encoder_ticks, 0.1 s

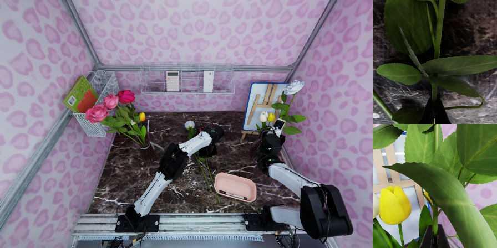R joints 5 75 32 44 45 -5, 370 -389 266, 76 -65 2, -65 -76 7, 4. L joints -46 146 128 -70 -3 -50, 349 -50 15, 4 1 -100, 8 -100 -1, 4. Camera -103 68 885, 63 0 -77, -1 -100 -1
2104,2898,2414,2552,2565,1996,4,1527,3705,3505,1247,2019,1474,4

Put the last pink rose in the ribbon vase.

2106,2900,2413,2556,2563,1989,0,1540,3650,3456,1242,2019,1489,0
